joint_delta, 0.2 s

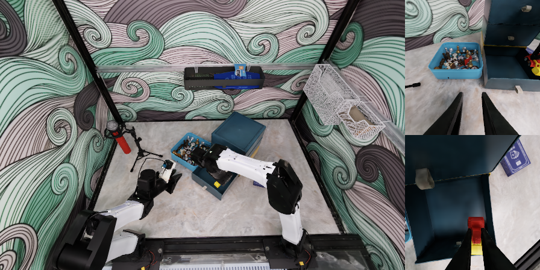R joints 51 115 95 -75 21 100, 274 -55 103, 24 -28 -93, -74 -67 1, 17. L joints -15 72 13 33 22 8, 298 160 101, 72 -57 -39, -61 -79 3, 32. Camera -130 38 871, 65 0 -76, -2 -100 -1

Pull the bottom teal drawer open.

R492519513523488487483 L530502518502542528501
